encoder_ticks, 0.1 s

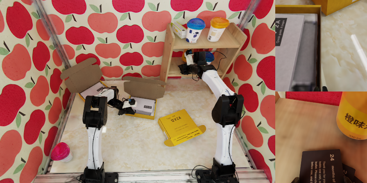R joints 5 128 123 -32 -5 -4, 624 -238 226, 78 14 -60, 19 -98 1, 51. L joints -6 132 95 -61 52 100, 387 124 50, -18 -78 -60, -98 22 1, 3. Camera -132 100 888, 64 -1 -77, -3 -100 -1
2101,3510,3453,1683,1994,2003,51,1974,3554,3134,1358,2643,3181,3

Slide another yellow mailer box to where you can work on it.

2100,3493,3459,1670,1993,1999,48,1974,3554,3134,1358,2643,3181,0
